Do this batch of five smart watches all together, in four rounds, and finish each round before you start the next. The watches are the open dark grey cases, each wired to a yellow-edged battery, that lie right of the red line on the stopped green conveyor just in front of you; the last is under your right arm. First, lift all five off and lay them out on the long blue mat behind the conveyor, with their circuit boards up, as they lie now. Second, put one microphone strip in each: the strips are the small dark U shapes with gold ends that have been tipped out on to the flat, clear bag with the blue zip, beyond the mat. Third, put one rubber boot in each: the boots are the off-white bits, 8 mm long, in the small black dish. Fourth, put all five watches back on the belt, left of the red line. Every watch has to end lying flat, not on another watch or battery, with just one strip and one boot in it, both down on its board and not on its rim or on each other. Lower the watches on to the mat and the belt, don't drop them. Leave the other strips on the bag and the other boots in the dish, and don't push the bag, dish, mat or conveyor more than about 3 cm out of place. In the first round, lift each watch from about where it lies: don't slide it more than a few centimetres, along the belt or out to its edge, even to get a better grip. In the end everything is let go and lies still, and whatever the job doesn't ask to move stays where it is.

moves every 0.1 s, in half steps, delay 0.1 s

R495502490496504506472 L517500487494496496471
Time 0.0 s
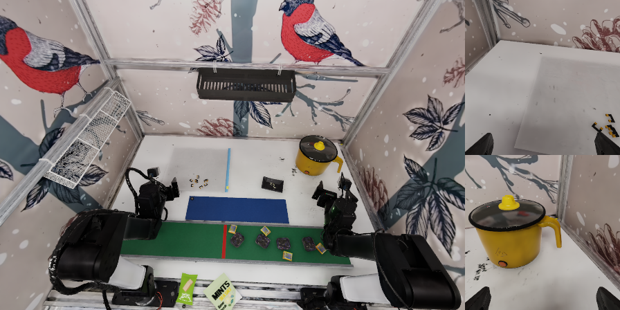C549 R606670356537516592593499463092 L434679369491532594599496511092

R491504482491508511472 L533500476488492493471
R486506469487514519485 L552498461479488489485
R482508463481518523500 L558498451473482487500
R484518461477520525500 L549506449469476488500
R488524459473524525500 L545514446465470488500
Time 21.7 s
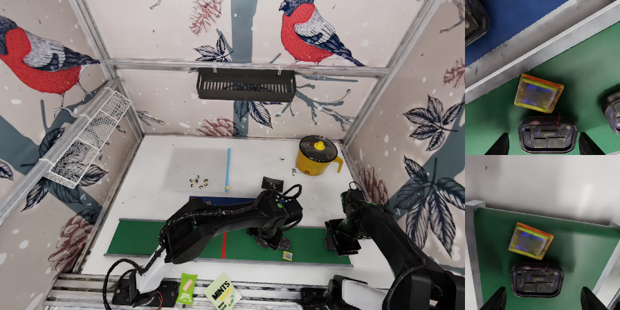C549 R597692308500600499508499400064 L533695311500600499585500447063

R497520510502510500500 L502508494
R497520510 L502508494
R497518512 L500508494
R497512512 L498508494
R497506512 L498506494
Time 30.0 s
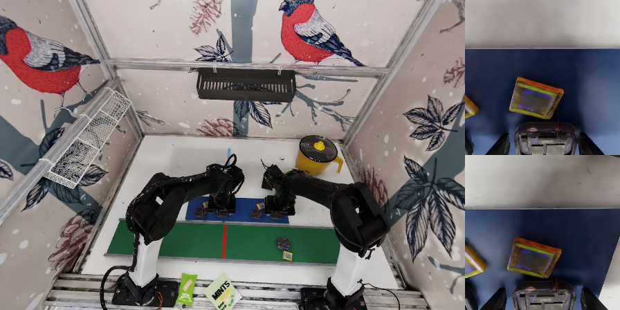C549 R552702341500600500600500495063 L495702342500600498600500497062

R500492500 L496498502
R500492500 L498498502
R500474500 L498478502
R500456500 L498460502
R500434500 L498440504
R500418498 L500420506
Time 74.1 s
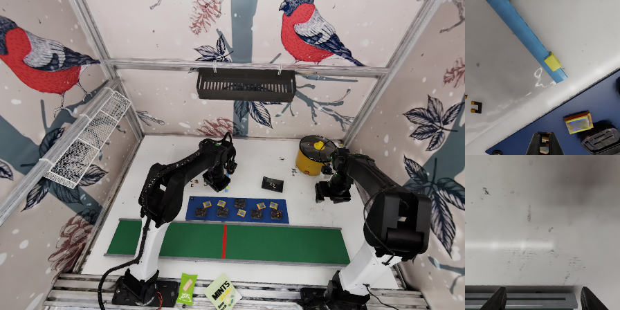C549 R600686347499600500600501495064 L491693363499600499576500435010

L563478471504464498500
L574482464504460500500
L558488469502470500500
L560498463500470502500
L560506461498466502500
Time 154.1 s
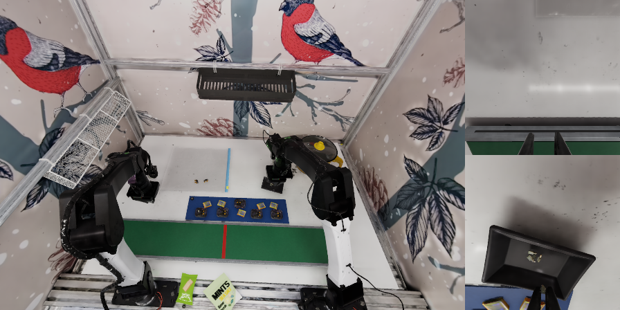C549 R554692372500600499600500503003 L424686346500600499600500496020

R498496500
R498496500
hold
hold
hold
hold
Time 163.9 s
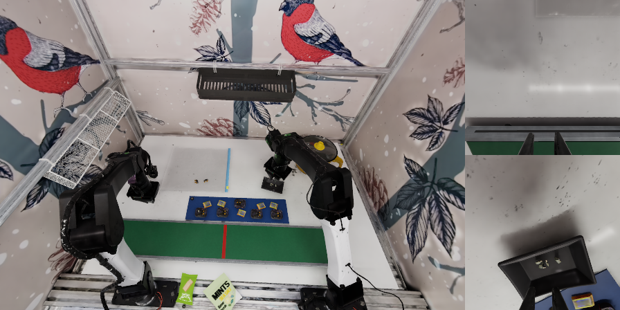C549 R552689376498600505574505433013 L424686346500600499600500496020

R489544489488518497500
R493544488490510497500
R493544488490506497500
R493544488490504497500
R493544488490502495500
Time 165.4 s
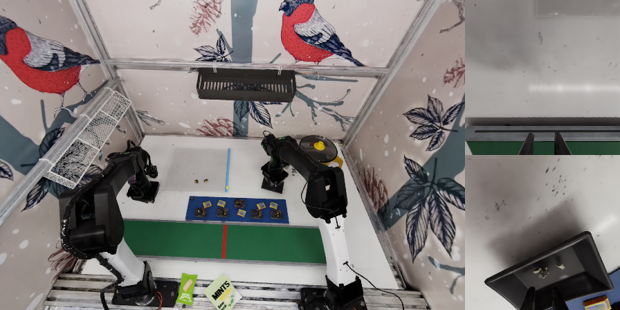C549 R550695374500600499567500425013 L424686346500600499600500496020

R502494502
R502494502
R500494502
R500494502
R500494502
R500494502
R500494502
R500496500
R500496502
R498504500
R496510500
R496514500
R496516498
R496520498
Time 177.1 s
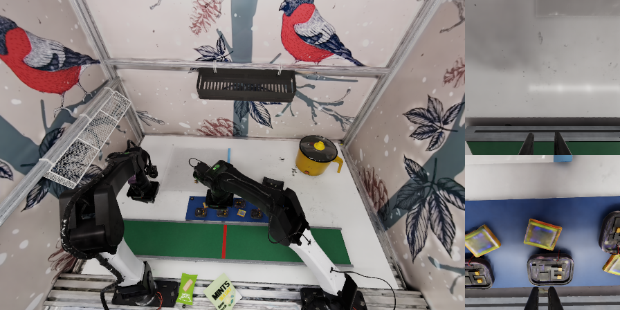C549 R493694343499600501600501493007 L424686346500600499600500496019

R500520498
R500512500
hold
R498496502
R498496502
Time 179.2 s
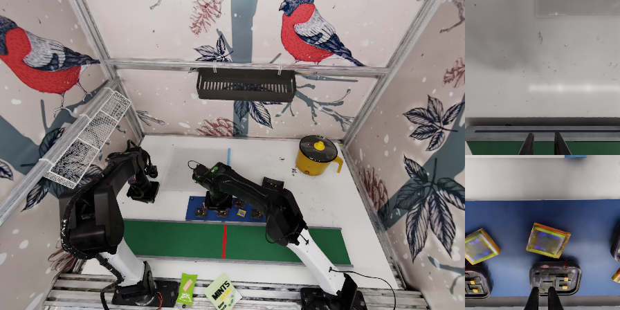C549 R492697343499600500600501495007 L424686347500600499600500496019

R504516494
R504518494
R506516494
R506516494
R506514496
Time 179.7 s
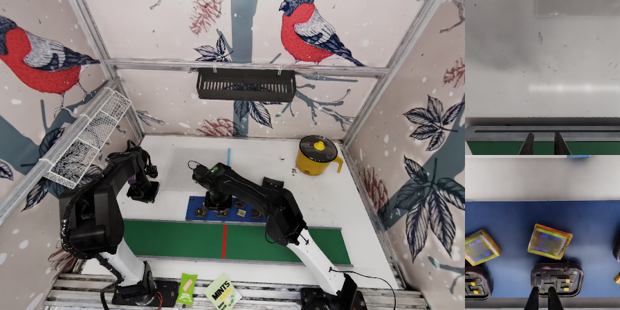C549 R492698342500600500600500495007 L424686347500600499600500496019

R502510498
R502504498
hold
hold
R498494502
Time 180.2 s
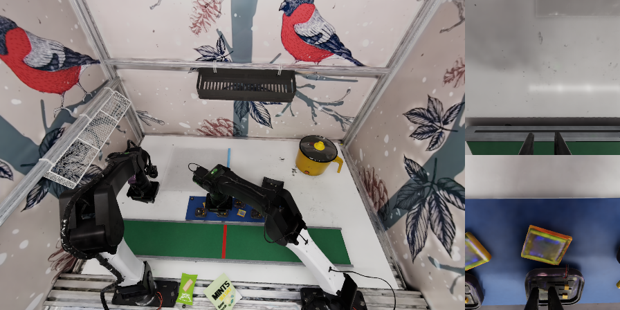C549 R493700342501600499600499495007 L424686347500600499600500496019

R498494502
R498494502
R498494502
R498494502
R498494502
R498494502
R498494502
R498496500
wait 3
R502498500500502500506
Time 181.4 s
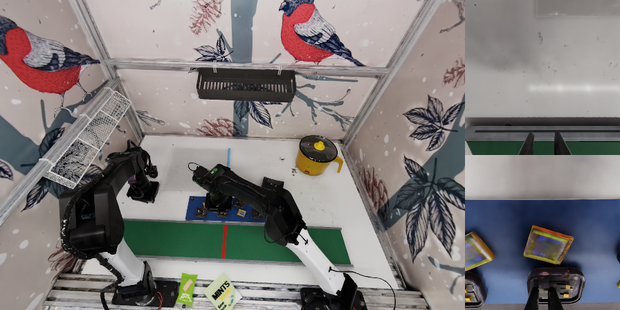C549 R493699342500600499600500495007 L424686347500600499600500496019

R502498500500502500506
hold
hold
hold
hold
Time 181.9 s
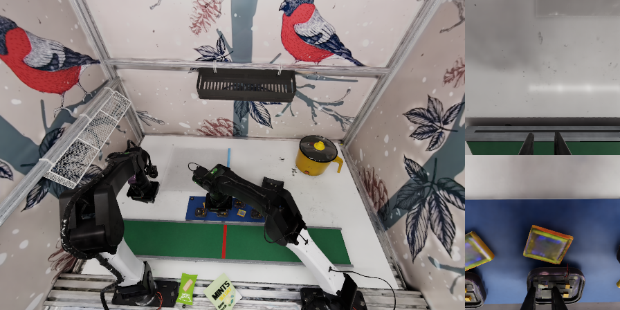C549 R493699342500600499600499495012 L424686347500600499600500496019

R502482500
R502464500
R500444500
R498432500
R520444505498504498500
R542464506496506492500
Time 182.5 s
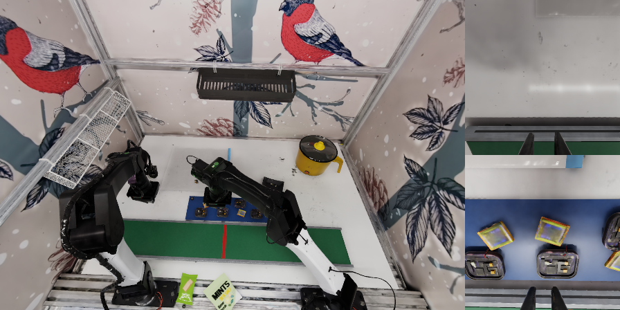C549 R491688344497600502600504495012 L424686347500600499600500496019

R573494514491512488500
R588496529494516492500
R594490545498520498500
R585474560506520506500
R573468560511518509500
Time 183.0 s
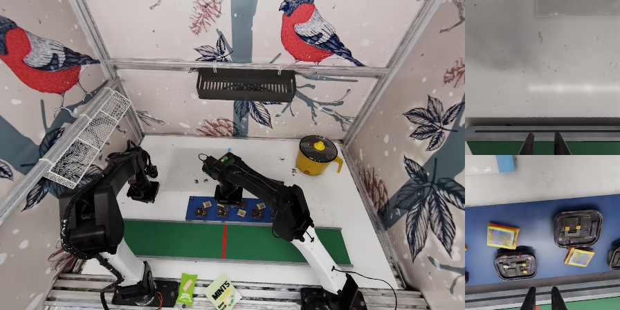C549 R505689345505600495599494487012 L424686347500600499600500496019

R569474554511516509500
R573480552508514508500
R577486554508514506500
R577484556508516506500
R579484554508516506500
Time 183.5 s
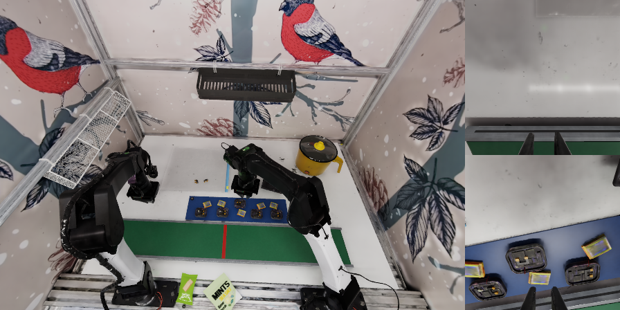C549 R520688354503600496596496474012 L424686347500600499600500496019

R579482552508516506500
R579482550508514504500
R581482550508514504500
R583484550508514504500
R585484548506514502500
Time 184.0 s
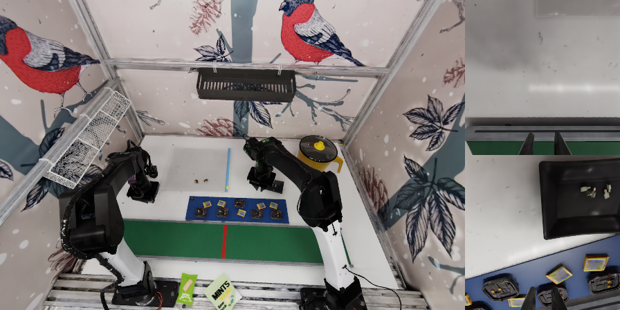C549 R536688363501600496592497462012 L424686347500600499600500496019

R578494544506516502500
R566502539506514502500
R552508533506512502500
R544512528506510502500
R537514522504508502500
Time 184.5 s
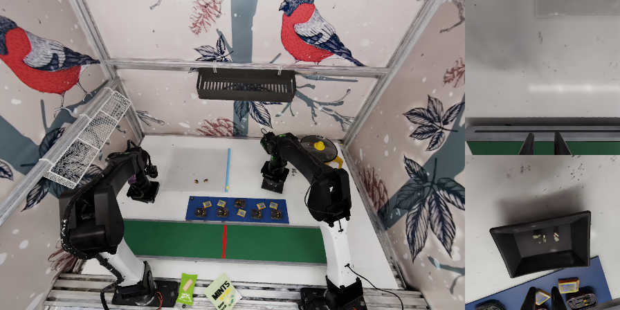C549 R550689370500600498587499451012 L424686347500600499600500496019

R527518517504506500500
R519520513504506500500
R513524509
R513524509502506500500
R511522511504506500500
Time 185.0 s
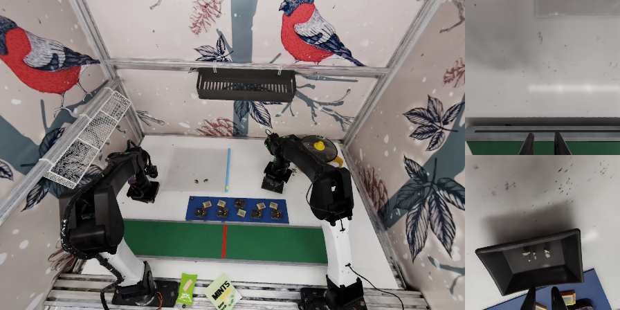C549 R553691371500600498586499449012 L424686347500600499600500496019

R513522511504508500500
R513522509502508500500
R513516509502506500500
R513510509502506500500
R512510507
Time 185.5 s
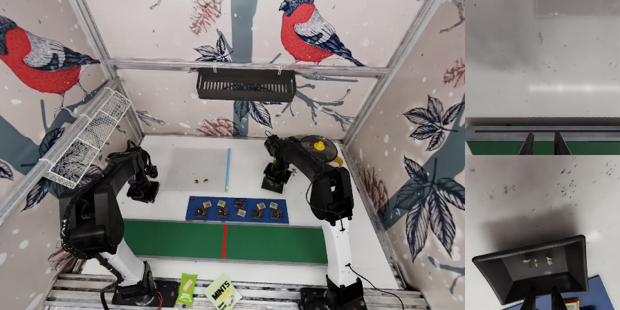C549 R552693372500600499585500448012 L424686347500600499600500496019

R514510505
R514510505
R512510503
R506508504
R502504502
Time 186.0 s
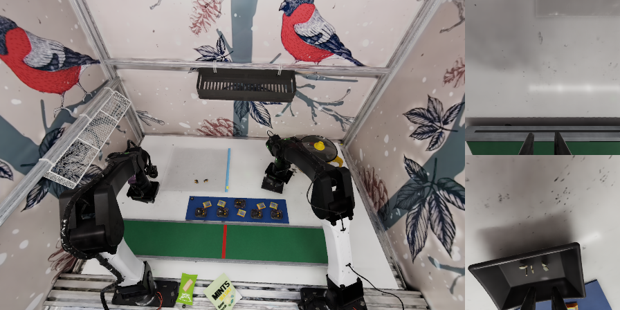C549 R554694372500600500584500446012 L424686347500600499600500496019

hold
hold
hold
hold
hold
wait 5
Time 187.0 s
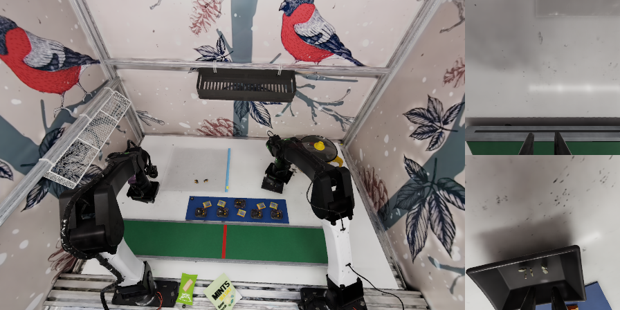C549 R554695373500600499584500446012 L424686347500600499600500496019

hold
R502508500
R504514502
R506518502502500500500
R506518502
R506520500
R504518504
R504516502
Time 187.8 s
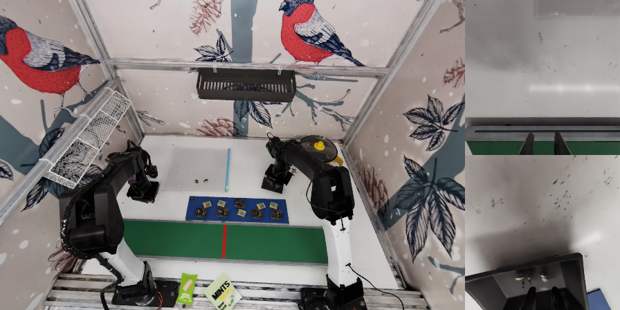C549 R554697372500600500584500446012 L424686347500600499600500496019

R504512502
R504510502
R504508502
R504508500
R504508500
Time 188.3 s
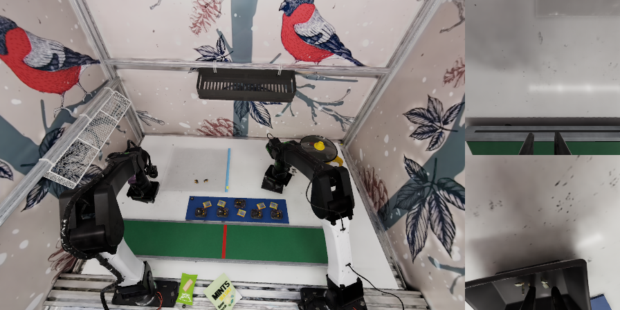C549 R554699373500600501584500446012 L424686347500600499600500496019

R504508500
R504508500
R504506500
R504506500
R504506500
R504494500
R502476500
R504476498
R506476498
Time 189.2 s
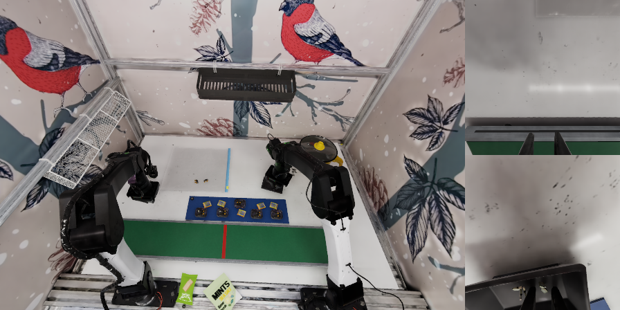C549 R555699373500600500584500445012 L424686347500600499600500496019

R504482500
R500488500
R498490498
R498496498
R498502498
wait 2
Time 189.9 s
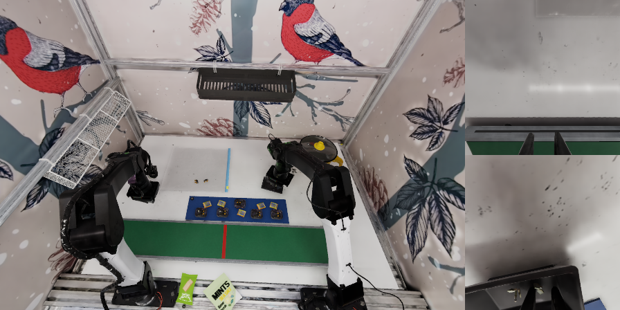C549 R556699373500600500583500445012 L424686347500600499600500496019

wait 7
R498498496
R498496494498496500500
R496498494498496500494
R496500496498498500494
R498498494
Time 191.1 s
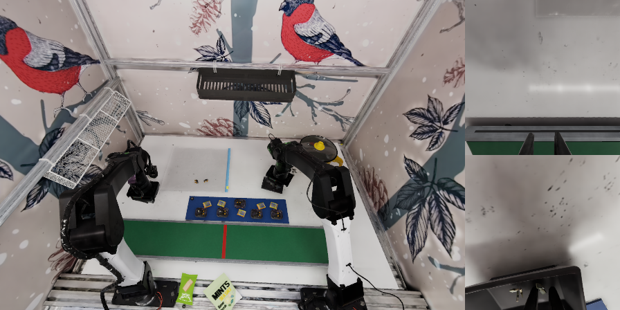C549 R556699373499600500583501445007 L424686347500600499600500496019

R498498494
R498488494
R500478494
R500466496
R498456498
R498450502
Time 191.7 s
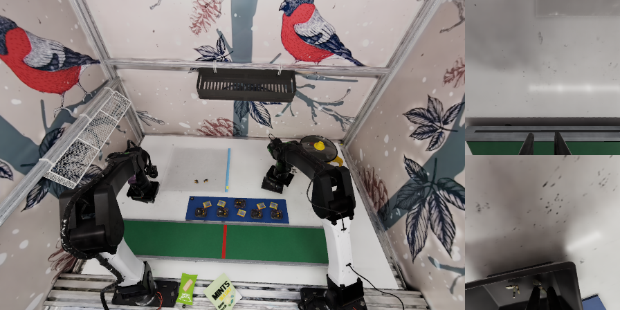C549 R556698372500600499583500445005 L424686347500600499600500496019

R498450500
R500460498
R500468498
R498476498
R498478500
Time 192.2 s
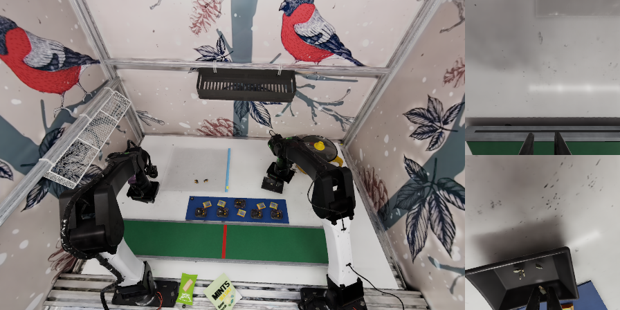C549 R556694372500600498583499445005 L424686347500600499600500496019

R498478502
R498478502
R496482502
R498486500
R498488502
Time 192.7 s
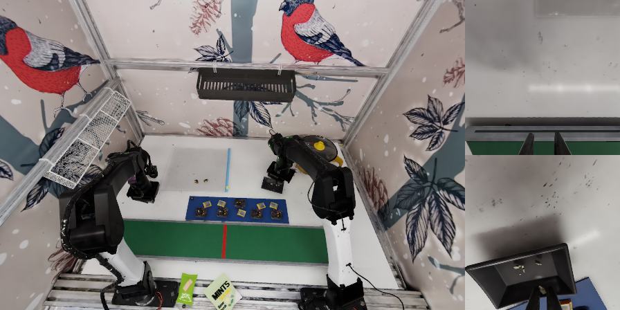C549 R556693372500600498584499445005 L424686347500600499600500496019

R498490502
R498492502
R498494500
R498496500
R498496500
R500496500
R500496502
R500496500
R498496500
R500496500
hold
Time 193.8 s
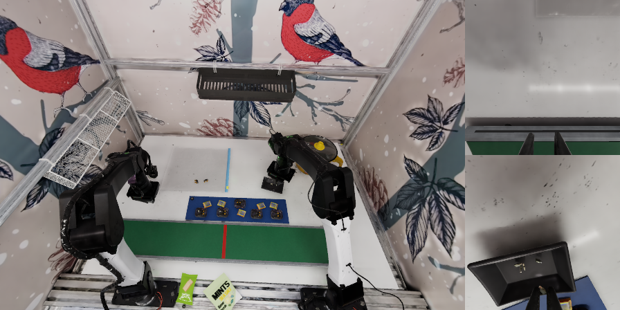C549 R556692372500600498584499445005 L424686347500600499600500496019

hold
hold
hold
hold
hold
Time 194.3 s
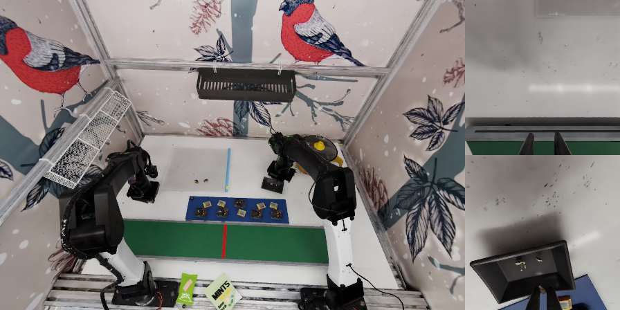C549 R556691372500600499584500445005 L424686347500600499600500496019

hold
R500490500
R500478500
R488470495500496500500
R477464489500494500500
R455472476500486500500
R430478464500480500500
R422484460500476500500
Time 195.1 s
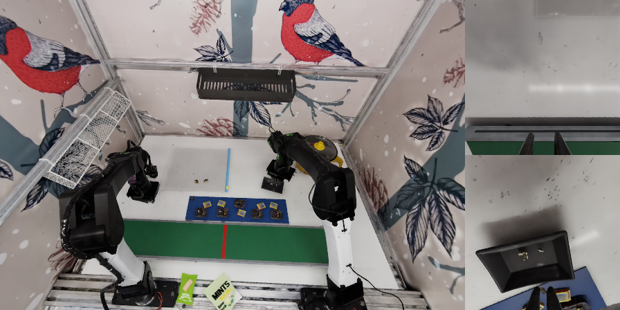C549 R553688371500600499585500447005 L424686347500600499600500496019

R419492454500476500500
R425498452498478498500
R427500454498478498500
R422498456500476500500
R420498456500476500500
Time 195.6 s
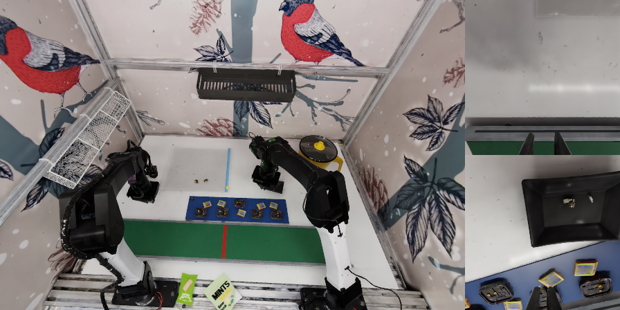C549 R537687363500600499593500462005 L424686347500600499600500496019

R422500456500478500500
R428510462500476500500
R438520469500478500500
R449528477500480500500
R459534482500482500500
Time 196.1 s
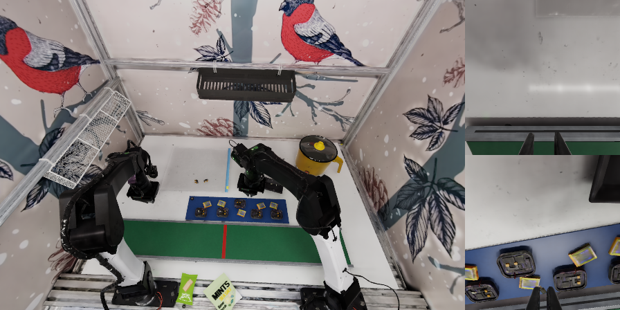C549 R523687355499600500597501477005 L424686347500600499600500496019

R467538484498484498500
R477542487496486498500
R484542493496488498500
R492548492496490496500
R492548492496490496500
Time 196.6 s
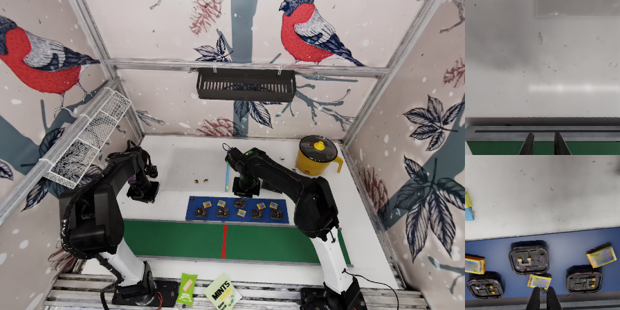C549 R518689353498600502599502485005 L424686347500600499600500496019

R492550492496490496500
R490548495496490496500
R490542495496492496500
R492538494496494496500
R494538492494494494500
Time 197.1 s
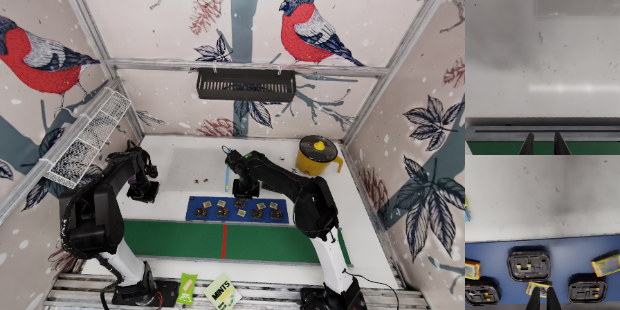C549 R518692353498600502599503488005 L424686347500600499600500496019

R495538490494496494500
R495536490494496494500
R495536490494496494500
R496532492494496494500
R498520494496498496500
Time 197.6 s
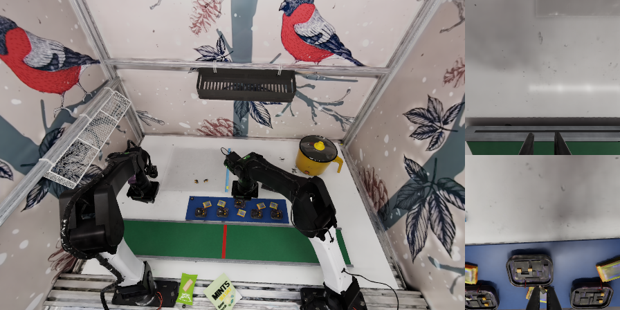C549 R517695352499600501599501490005 L424686347500600499600500496019

R500506498
R500494502
R500492502
R500492502
R500494502
R500494502
R500494502
R500494502
R500494502
R500494502
R500494502
R500494502
R500494502
R500494502
R500494502
R500494502
R500494502
R500494502
R498500502502496502500
R494506500502490502500
R494508502502490502500
R496512500502492502500
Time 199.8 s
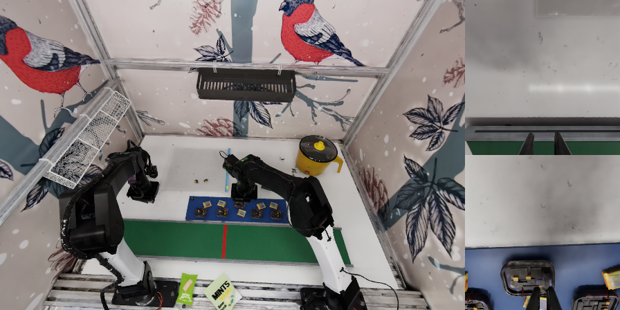C549 R517697352500600499600500492005 L424686347500600499600500496019

R498512498
R498514498
R500510496
R500510496
R500510496
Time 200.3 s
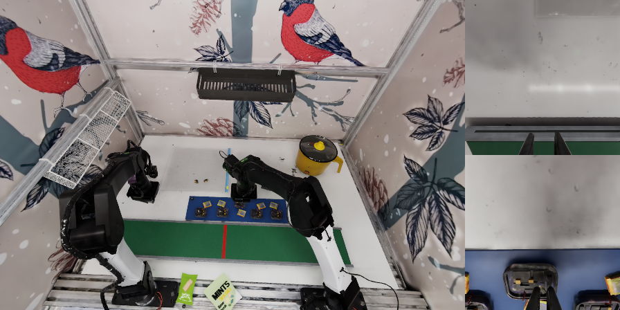C549 R517698352499600500600501494005 L424686347500600499600500496019

R500508496
R500506498
R498504498
hold
hold
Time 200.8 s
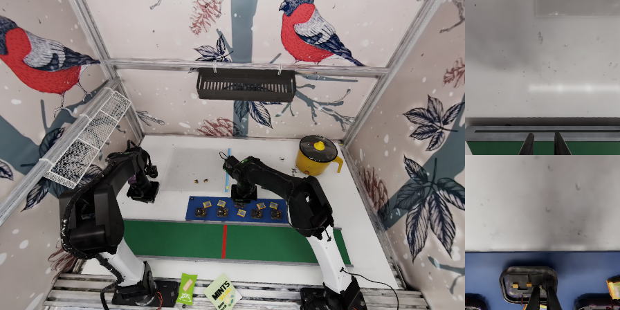C549 R517699352500600500600500495005 L424686347500600499600500496019

hold
R500498498498500500506
R500498498498500500506
hold
hold
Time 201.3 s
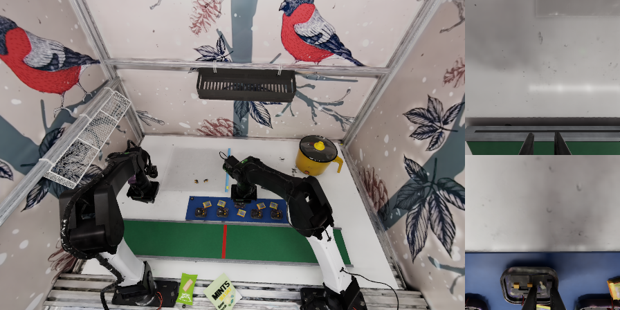C549 R517699352499600500600501495010 L424686347500600499600500496019

hold
hold
R498484500
R498468500
R496450502
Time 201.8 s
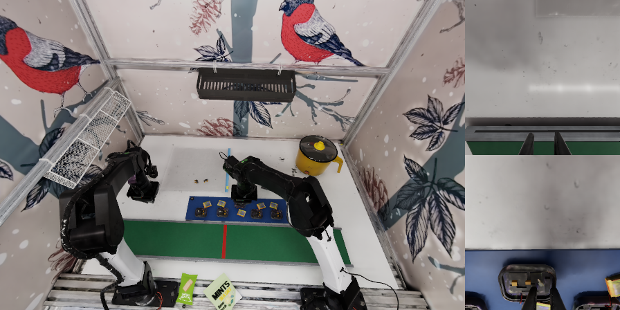C549 R517698352500600499600500495010 L424686347500600499600500496019

R498442500
R514444505
R529448511
R555466523
R574478536
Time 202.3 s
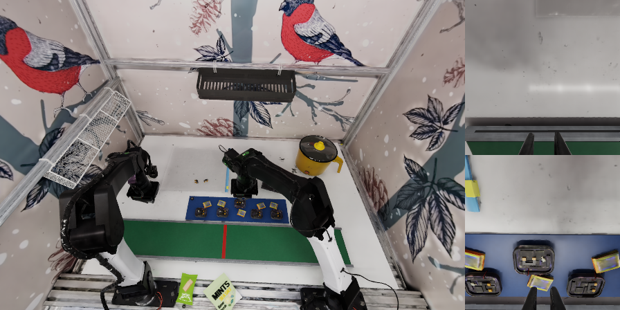C549 R518688353499600500600501497010 L424686347500600499600500496019

R582488544
R584496546
R580500542
R578502538
R580504540
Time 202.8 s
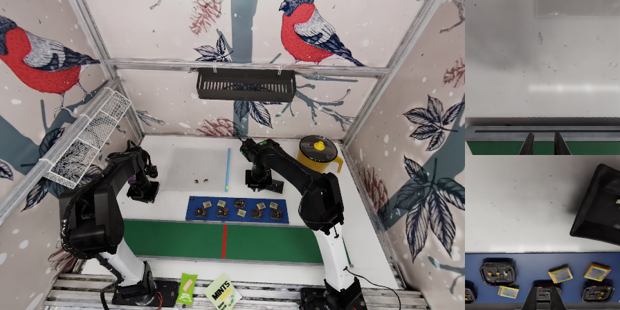C549 R534687362499600500600501495010 L424686347500600499600500496019

R582504542
R580502544
R574510542
R562518539
R552532529
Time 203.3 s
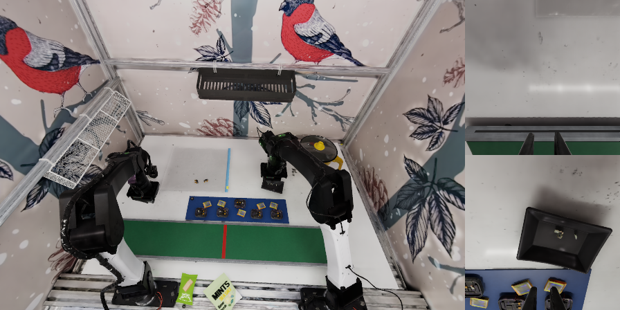C549 R548685370499600501600501494010 L424686347500600499600500496019

R541538526496498498500
R533540526
R523540521
R517544517
R513546513
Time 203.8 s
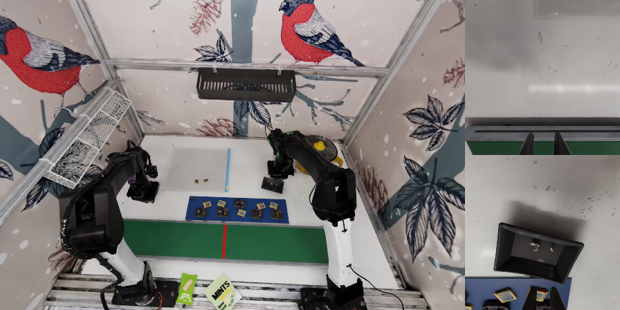C549 R554686373499600501600501496010 L424686347500600499600500496019

R511550513
R513556509494502498500
R516562507494504498500
R518564505492504498500
R516558505492504498500
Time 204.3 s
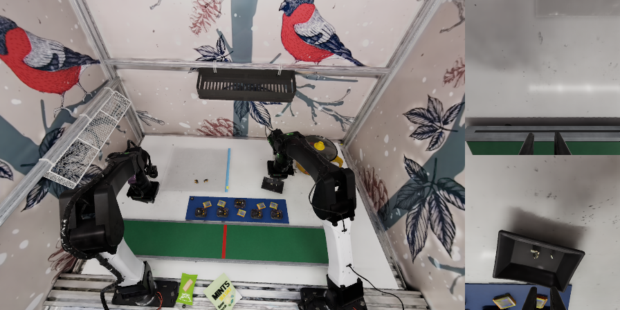C549 R554689374499600502600501496010 L424686347500600499600500496019

R512548505494504498500
R510544503494502498500
R510542501494502498500
R510542499492502498500
R512542499492502498500
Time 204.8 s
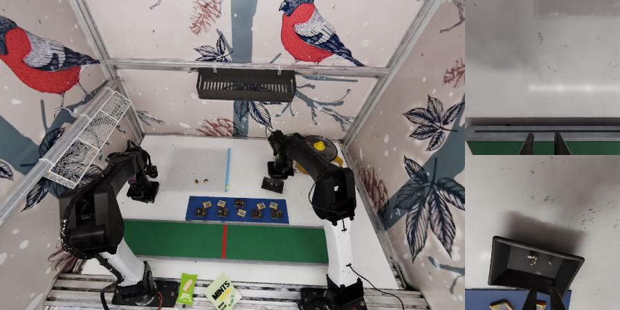C549 R555690375499600503600501496010 L424686347500600499600500496019

R510538499494502498500
R508526500
R502508500
R498498504
R498496502
